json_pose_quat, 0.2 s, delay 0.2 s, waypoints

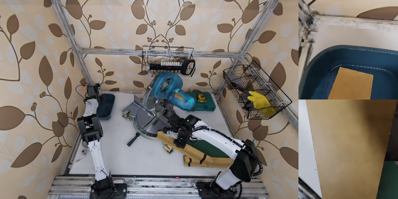R 218 -107 131, 0 -1 -100, 85 -53 1, 30. L 623 466 90, 70 5 -71, 6 -100 -1, 26. Camera -92 96 909, 65 -2 -76, -1 -100 2
{"right": {"position": [0.218, -0.107, 0.131], "rotation": [0.003, 0.875, 0.483, -0.001], "gripper": 0.030}, "left": {"position": [0.623, 0.466, 0.090], "rotation": [0.016, -0.924, -0.028, -0.381], "gripper": 0.026}}

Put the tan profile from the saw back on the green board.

{"right": {"position": [0.181, -0.181, 0.135], "rotation": [0.003, 0.802, 0.598, -0.001], "gripper": 0.010}, "left": {"position": [0.626, 0.466, 0.042], "rotation": [0.009, -0.929, -0.029, -0.368], "gripper": 0.005}}
